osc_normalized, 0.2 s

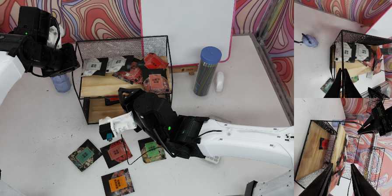R 280 37 217, 80 50 -33, 27 20 94, 41. L 394 182 241, 51 -32 -80, 0 -93 37, 4. Camera -120 -1 790, 57 -3 -82, -6 -100 -1

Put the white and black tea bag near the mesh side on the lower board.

[0.190, 0.087, -0.017, 0.019, -0.007, -0.007, 0.10, 0.000, 0.000, 0.000, 0.000, 0.000, 0.000, 1.00]
